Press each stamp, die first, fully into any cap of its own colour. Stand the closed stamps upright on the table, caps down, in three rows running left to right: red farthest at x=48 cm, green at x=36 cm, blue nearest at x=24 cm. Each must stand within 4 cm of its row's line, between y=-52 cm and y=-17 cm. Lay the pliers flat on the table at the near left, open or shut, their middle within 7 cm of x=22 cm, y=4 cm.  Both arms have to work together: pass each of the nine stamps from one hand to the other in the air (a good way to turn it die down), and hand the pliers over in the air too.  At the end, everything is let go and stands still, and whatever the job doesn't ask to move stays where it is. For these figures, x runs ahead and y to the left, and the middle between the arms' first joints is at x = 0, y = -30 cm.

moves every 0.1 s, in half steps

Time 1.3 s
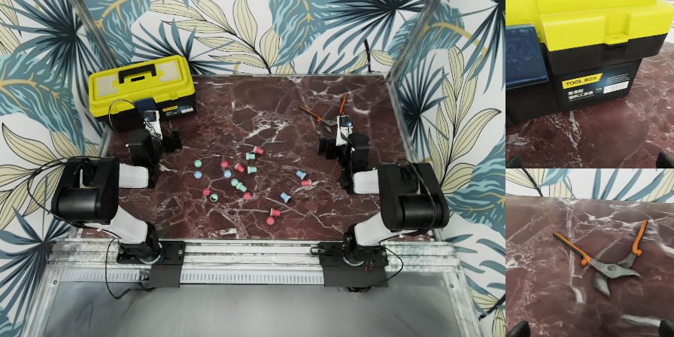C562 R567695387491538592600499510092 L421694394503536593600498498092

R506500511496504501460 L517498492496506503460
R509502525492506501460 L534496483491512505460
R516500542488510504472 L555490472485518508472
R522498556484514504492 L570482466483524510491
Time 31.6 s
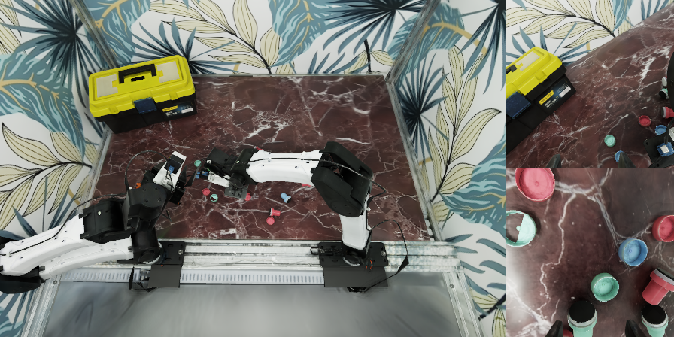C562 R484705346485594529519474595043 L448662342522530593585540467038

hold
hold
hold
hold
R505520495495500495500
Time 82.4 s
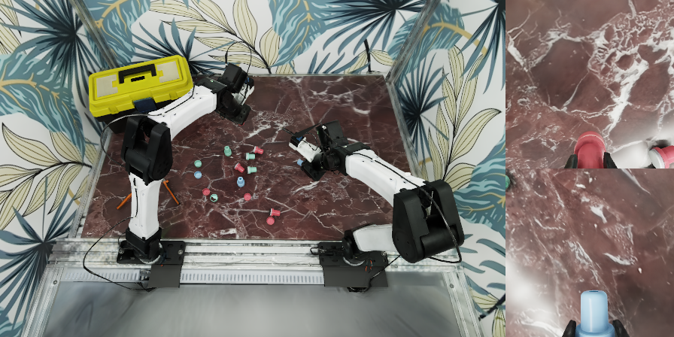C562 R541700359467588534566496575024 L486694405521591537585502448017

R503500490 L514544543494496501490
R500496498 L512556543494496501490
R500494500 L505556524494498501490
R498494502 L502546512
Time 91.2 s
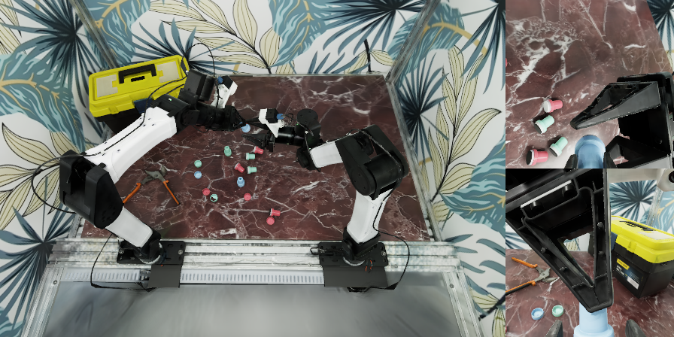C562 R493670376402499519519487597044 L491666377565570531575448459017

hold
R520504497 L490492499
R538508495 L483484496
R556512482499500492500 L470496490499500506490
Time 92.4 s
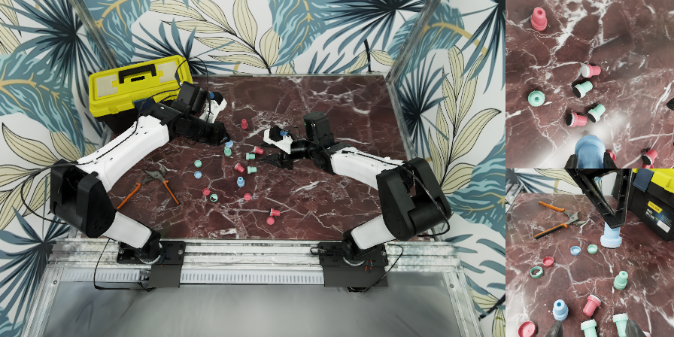C562 R505679359408538513510492599044 L476677369549583528584464460017

R525554428480496440500 L426530478504500530490
R527550428480496440500 L426532478502502530490
R529546432480498440500 L426532476502502532490
R529542432482498442500 L426532476502500532490
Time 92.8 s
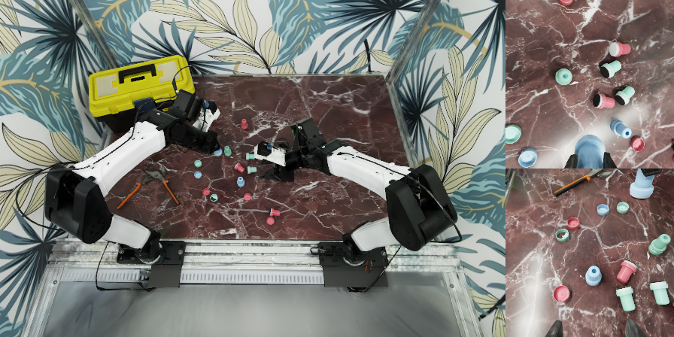C562 R506687348423563504505499600044 L468683366538588528588475460017

R531540433482498442500 L428532473502500532490
R533536433484498442500 L426532476502500530490
R534534437484500442500 L426532478502500530490
R531524458488502457500 L444518485503500524490
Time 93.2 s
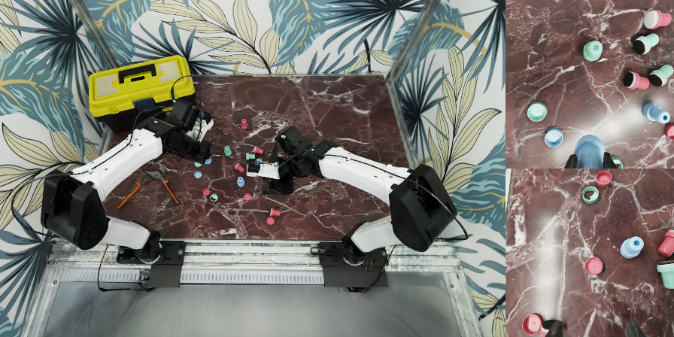C562 R507692337442581497500504600044 L459690362526593527591487460017

R531526462486506459500 L450516487503500522490
R528526466487506461500 L454514488503500520490
R521522463485504464500 L451518484502500518490
R519514473488506473500 L460510489504500514490
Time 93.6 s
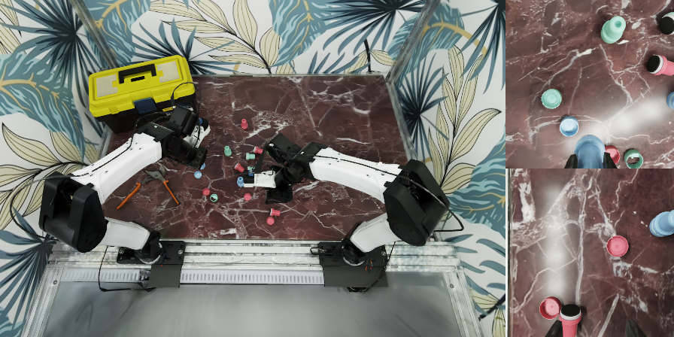C562 R509697332457590492501509600044 L454694359518595526591494459017

R517512479491506479500 L467506494504500512490
R516508484494506483500 L476504501505500509490
R512510484492504483500 L478506501505500507490
R512510484492504485500 L478508499503500508490
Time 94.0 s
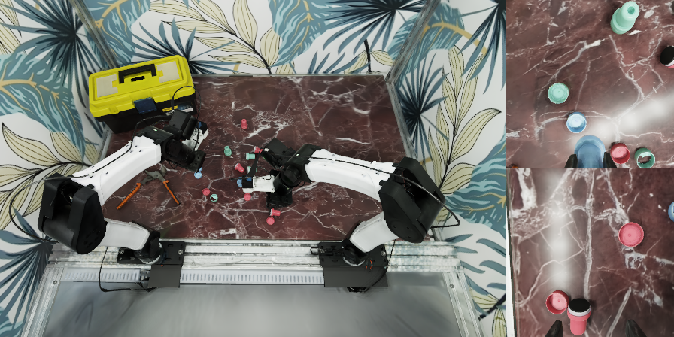C562 R510700329464593490502511599044 L452696359515595527591497459017

R510508487494504487500 L478506501503500506490
R508506487494504487500 L478506501505500505490
R508506487494504487500 L480506501505500505490
R509504489494504489500 L482502500503500506490
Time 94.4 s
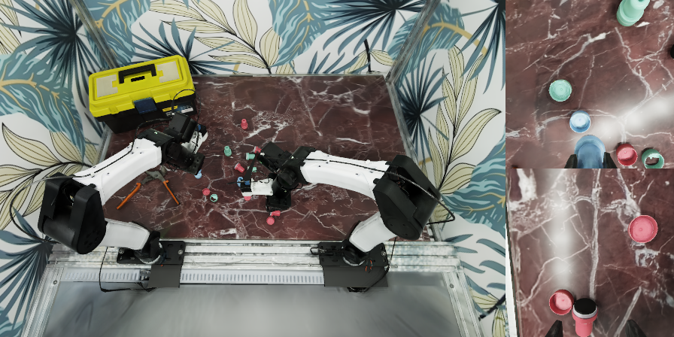C562 R511702328469594489502512599044 L451698358514595526591498459017

R507496495495504493500 L486494504504498503490
R506492497496504497500 L486492504
R506492497496504497500 L486492504
R506492497496504497500 L486492502
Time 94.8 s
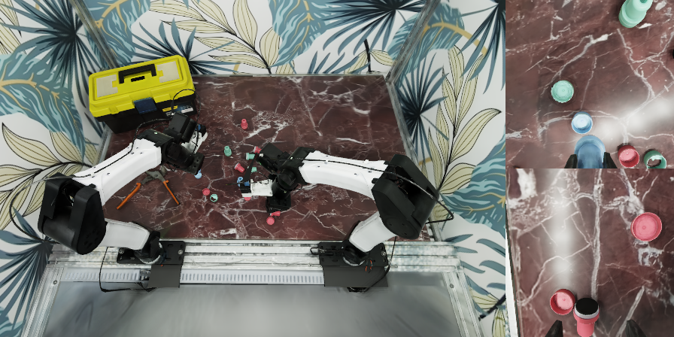C562 R511702327470595489502513599044 L450698359513595528591499459017

R506492497496504497500 L488494502
R504492499 L492496499
R504496499 L496500497
L497502496
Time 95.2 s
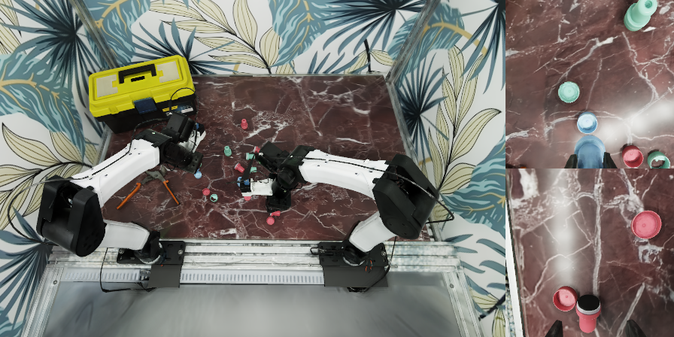C562 R511701327471595488504514599044 L449697359512595529591501459017

L497502496
L497502496
hold
hold
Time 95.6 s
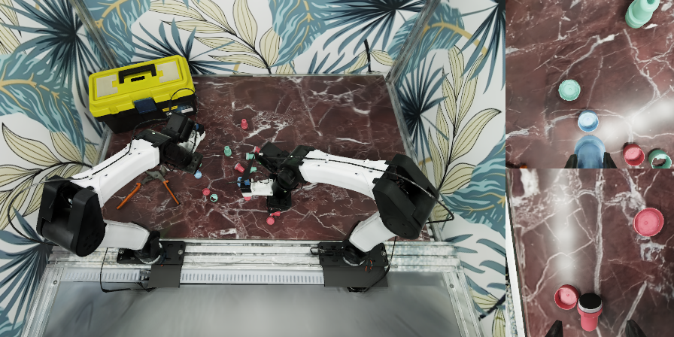C562 R511701327471595487504514599044 L449698359512595529591501459017

hold
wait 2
R497508496498500498500 L501514506506500497490
R495516495495500495500 L502528512512500496490
R493524493493500493500 L502534518515502494490
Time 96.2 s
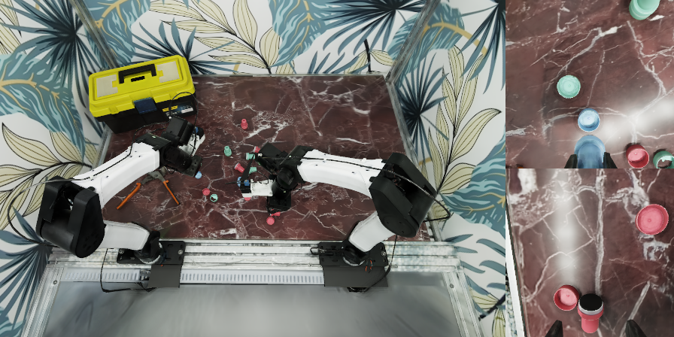C562 R512703327474595486505516599044 L448701357512595529591501459017

R491524493493500493500 L506526527519502493490
R491514493 L510506533519500491490
R489504495 L512494529515500494490
R490496499 L511488525511500494490
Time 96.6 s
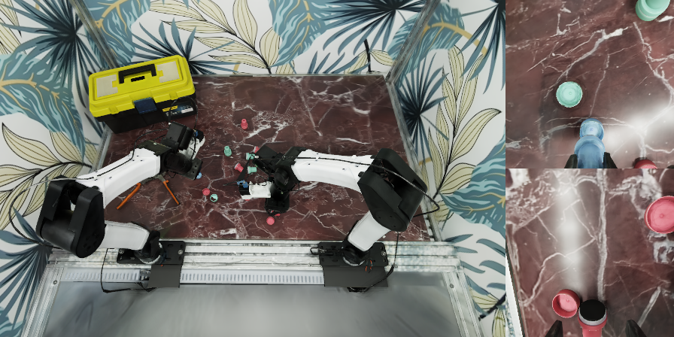C562 R511706326477596483506519598044 L448705359513593533591501459016

R492496499 L509490519509500495490
R492496499 L508492515508500497490
R494498497 L508494513506500497490
R494498497 L505496509
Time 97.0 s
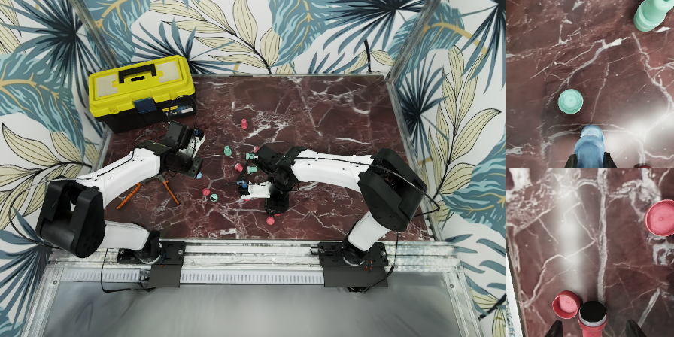C562 R511706326476596483506519598044 L449704360514592535591501459016

R496498499 L505496505
L503498504
hold
R503516496495498495500 L500510500496500501490
R509534493490498489500 L499520496492500503490
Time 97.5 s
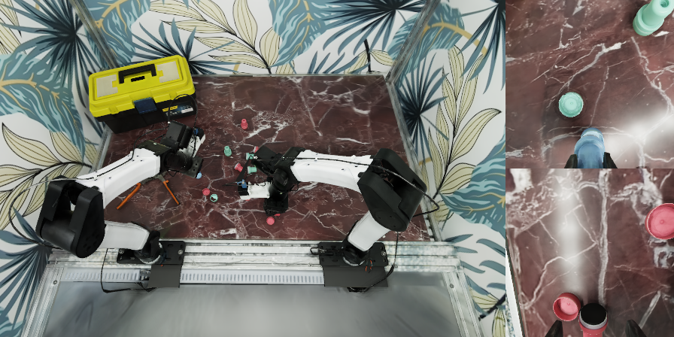C562 R511707326477596483505519598044 L449704361515592536591501459016

R511538490488500487500 L499532492488500504490
R513534490490500487500 L496542488483500506490
R509520493493500493500 L496544486483500506490
R507514495495500495500 L496542486483500506490
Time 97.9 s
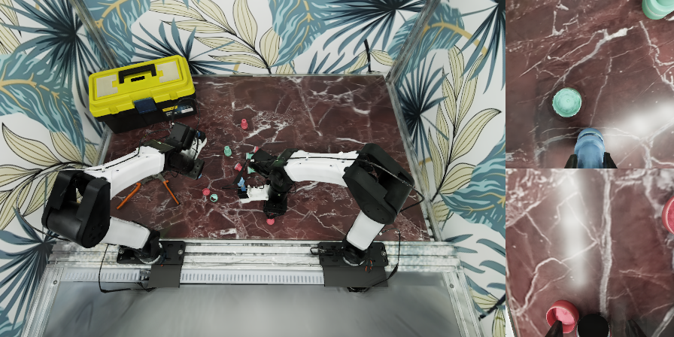C562 R511711325482596479506523597044 L448709360512595530591501459016

R505510495 L496536486485500506490
R505508495 L494534487485500506490
R506506497 L494532485487500506490
R506504497 L493532481487500506490
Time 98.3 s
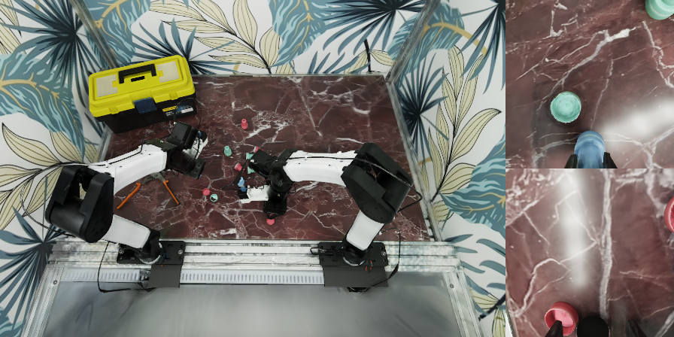C562 R511712325482596479506523597044 L449710361512595529591501459016

R505504495 L496502486498500500490
R505504495 L497474496508500497490
R505504495 L500454502515500494490
R505504495 L514434498513506494490
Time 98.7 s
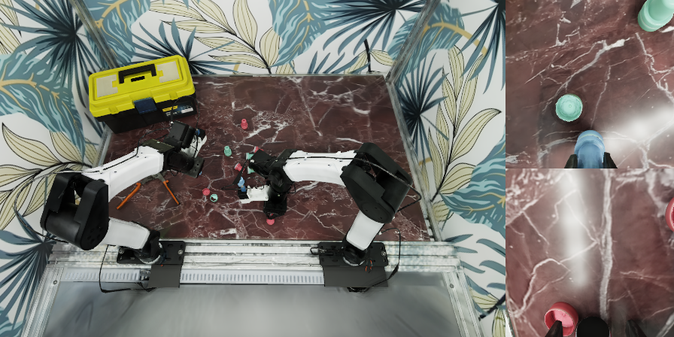C562 R511712325483596478506523597044 L449705362514593535591501459016

R506502497 L527428488506510497490
R504502497 L522450485498510500490
R504502497498500498460 L539468479494516503490
R504502497498500498460 L548488469492518503490
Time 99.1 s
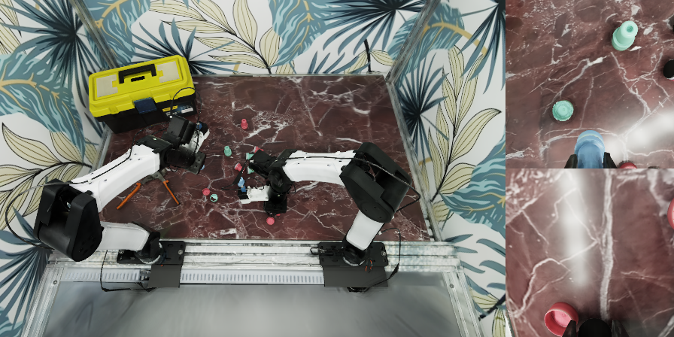C562 R512712325483596478506523597024 L454697361518591537589501454017

R504500497498500498477 L564498465492524503490
R502500498500500500477 L568502469494524503490
R495478505505500507477 L569508473494524503490
R487456512512500517490 L569508475496522503490
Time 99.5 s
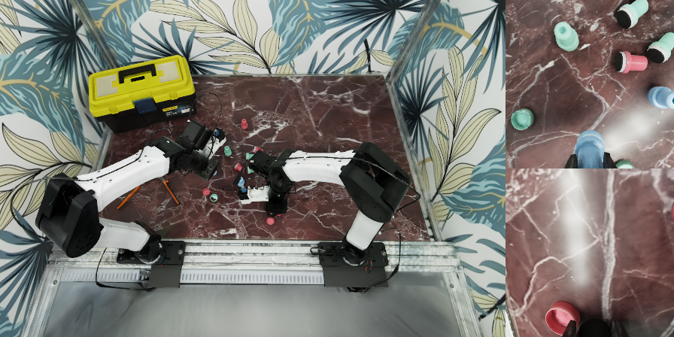C562 R512712325483596478506524597024 L465697355523592532580501440017

R487426512512500515490 L566516479498520502490
R489404510510500513490 L563522486500518500490
R493422505505500507490 L544518494500512500490
R518438502492510503490 L527522502
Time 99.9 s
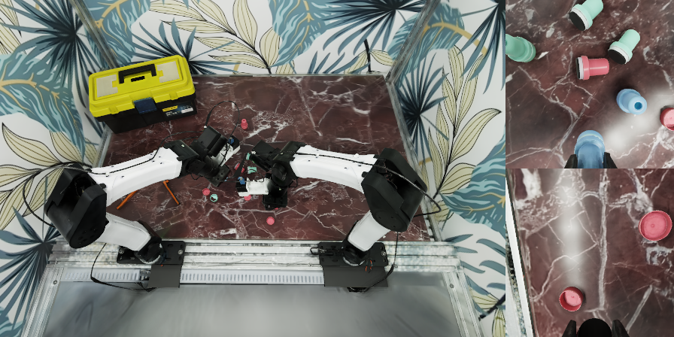C562 R510701326477596482505520598024 L473700352525592529574501432016

R544450498480522499490 L513526504
R557448500471530498490 L506540499497500504490
R553442505468536502490 L499554492489500510490
R544442500466536503490 L494558487486500514490
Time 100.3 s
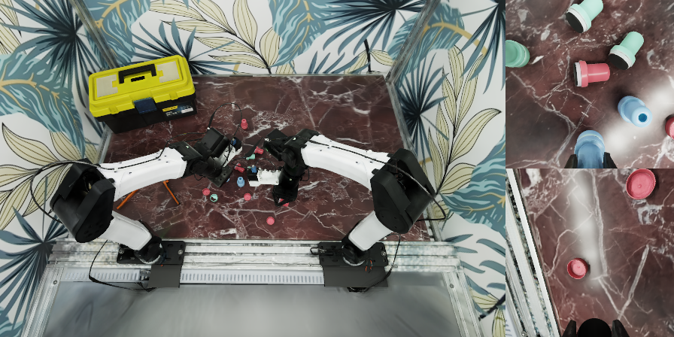C562 R518695328475593473521533592024 L474705353524593528574501432016

R540446497464536503490 L492556485486500514490
R532448498464536503490 L492550483485500512490
R528450500464536503490 L492548483487500512490
R521454503462536501490 L494524489493500507516
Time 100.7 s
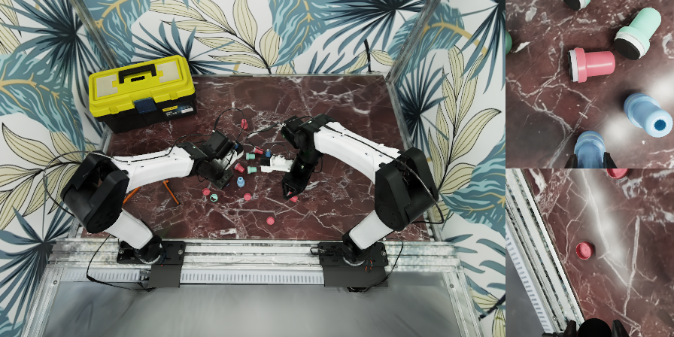C562 R524689331468587463538547579024 L473710353520595523574501432017

R515460504460536499490 L499502492498500502516
R507462505458536500490 L499500492500500500514
R503462506458538500490 L499496492
R497462508460538499490 L504468497507500493500
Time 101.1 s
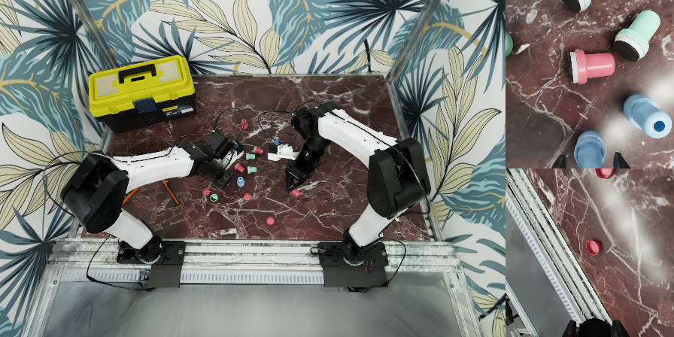C562 R526684334460580454552560560024 L474709353521595524574501432031

R491464511460538499490 L506438501516500486500
R491472505468528500490 L506442501514500486500
R487474508468528500490 L503436496515502494500
R483472512468530500490 L501440490512504502500
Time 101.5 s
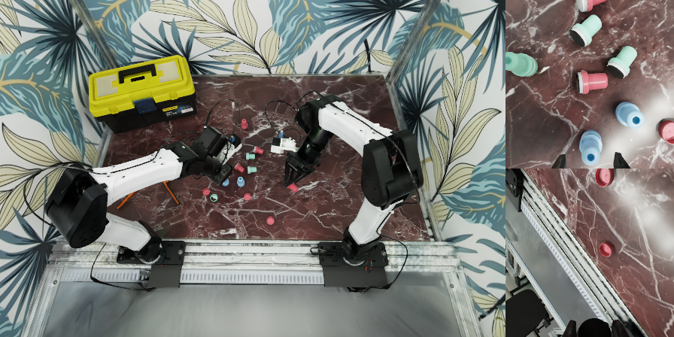C562 R524682337453572449560568542024 L475699354528590533573502432031

R483474512474526500490 L500450488511504505500
R478474517470530500490 L503440492521506503500
R470474520466532501490 L501442492529508504500
R460474530462538499490 L503444490535510507500
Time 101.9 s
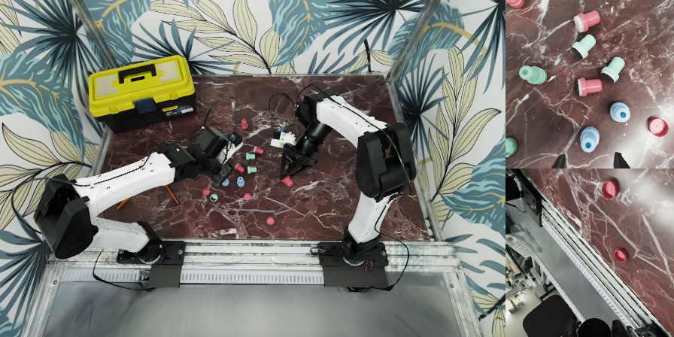C562 R521680341446566447565572524024 L477690353530586542571509430031

R454474534460542499490 L501448492540512509500
R446472535458542500490 L497458492542510511507
R441472538458544500490 L497462496542510511507
R433474541458542500490 L500458500543510508500
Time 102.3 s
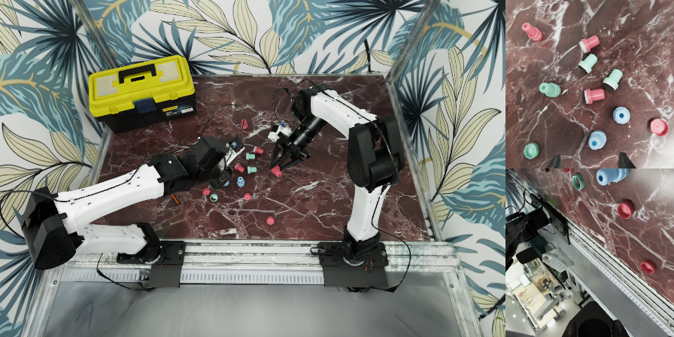C562 R514677348436556448568573496024 L477683350532577556565525428038

R427476542458542500490 L503452504547510506500
R419478543462538501490 L503450504547510506500
R417480545464538501490 L504448503547510506500
R418480547466536501490 L507446505549510504500
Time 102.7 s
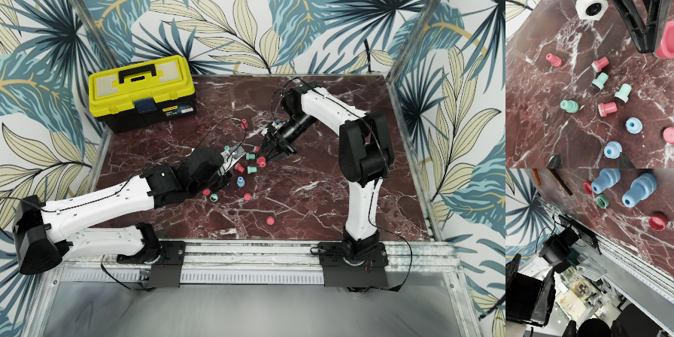C562 R503676354427548451566569470024 L478676350535564569559542431038

R422482547468534502490 L507448505547508504500
R438486537476526503490 L505460507537506503500
R448486531480522503490 L507462509531504502500
R452486531484518502490 L508466511526504500500
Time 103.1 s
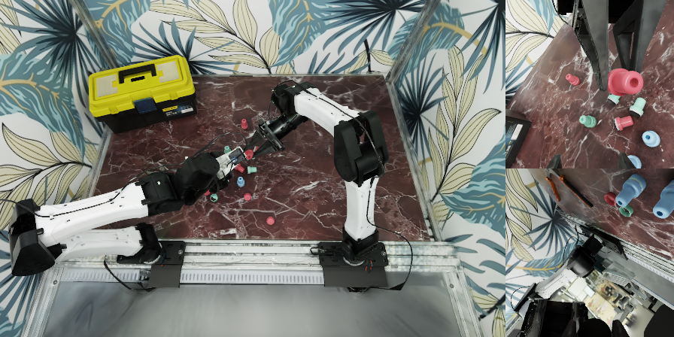C562 R495675359421543456561564453024 L479670350538552577555554437038

R453488528488516504490 L509470507524504501500
R457488526490512503490 L509472505522504501500
R464490521492510503490 L508476503520504499500
R472488518495508505490 L507480507514502500500
